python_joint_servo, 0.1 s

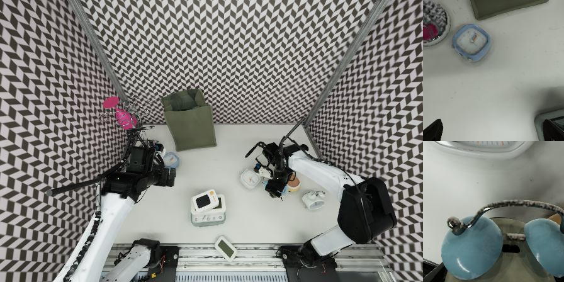R joints 21 95 67 -69 6 -31, 250 -228 86, -9 -15 -98, 78 -63 2, 83. L joints -9 59 59 -55 1 0, 264 268 210, 55 -8 -83, -15 -99 0, 93. Camera -42 65 794, 63 1 -78, 0 -100 -1
right.servo_j([0.359, 1.656, 1.178, -1.208, 0.103, -0.534])
right.gripper.move(0.083)
left.servo_j([-0.151, 1.022, 1.027, -0.963, 0.012, 0.006])
left.gripper.move(0.093)

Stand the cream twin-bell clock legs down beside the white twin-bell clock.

right.servo_j([0.363, 1.629, 1.197, -1.226, 0.100, -0.523])
right.gripper.move(0.068)
